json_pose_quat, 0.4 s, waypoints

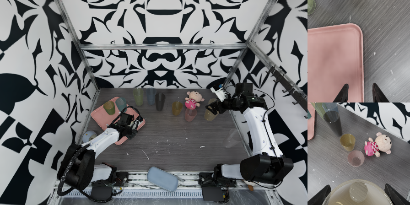R 341 -277 291, 59 39 -71, 59 -81 5, 80. L 282 201 72, 46 -18 -87, -69 -68 -23, 37. Camera -146 61 896, 63 0 -78, 0 -100 0
{"right": {"position": [0.341, -0.277, 0.291], "rotation": [0.097, -0.876, -0.295, -0.369], "gripper": 0.080}, "left": {"position": [0.282, 0.201, 0.072], "rotation": [0.013, -0.881, 0.398, -0.257], "gripper": 0.037}}

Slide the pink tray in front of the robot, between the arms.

{"right": {"position": [0.337, -0.272, 0.287], "rotation": [0.118, -0.877, -0.295, -0.361], "gripper": 0.073}, "left": {"position": [0.287, 0.204, 0.072], "rotation": [0.025, -0.881, 0.392, -0.265]}}
